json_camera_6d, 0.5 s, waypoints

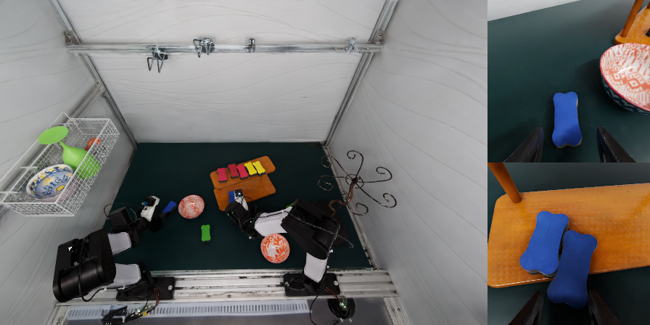R -19 215 932, -18 -14 97, 97 -18 15, 43. L -362 218 896, 43 -30 85, 88 37 -31, 52. Camera 879, 1 -64 -76
{"right": {"position": [-0.019, 0.215, 0.932], "rotation": [-0.158, -0.974, -0.164, 0.971, -0.183, 0.152], "gripper": 0.043}, "left": {"position": [-0.362, 0.218, 0.896], "rotation": [0.228, -0.879, -0.420, 0.875, 0.374, -0.307], "gripper": 0.052}}

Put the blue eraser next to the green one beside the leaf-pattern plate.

{"right": {"position": [-0.023, 0.204, 0.936], "rotation": [-0.136, -0.975, -0.176, 0.974, -0.164, 0.155], "gripper": 0.042}, "left": {"position": [-0.367, 0.211, 0.890], "rotation": [0.229, -0.883, -0.409, 0.877, 0.369, -0.307], "gripper": 0.053}}
